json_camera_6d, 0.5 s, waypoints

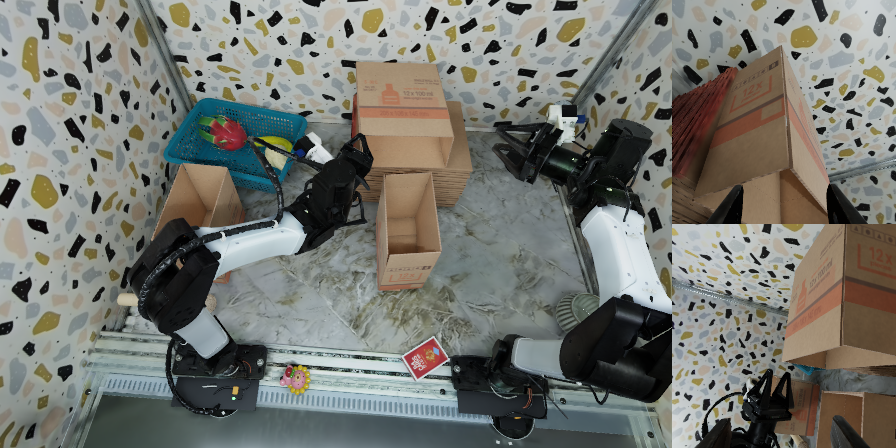R 320 -162 699, -75 -50 43, 28 35 90, 59. L 41 -165 777, 25 -79 56, 41 -44 -80, 47. Camera 859, 1 -52 -86
{"right": {"position": [0.320, -0.162, 0.699], "rotation": [0.595, -0.794, 0.127, 0.276, 0.350, 0.895], "gripper": 0.059}, "left": {"position": [0.041, -0.165, 0.777], "rotation": [-0.874, -0.435, -0.215, 0.414, -0.437, -0.798], "gripper": 0.047}}

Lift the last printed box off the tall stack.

{"right": {"position": [0.320, -0.160, 0.693], "rotation": [0.596, -0.795, 0.111, 0.275, 0.332, 0.902], "gripper": 0.060}, "left": {"position": [0.088, -0.169, 0.781], "rotation": [-0.987, -0.094, -0.131, 0.160, -0.515, -0.842], "gripper": 0.059}}
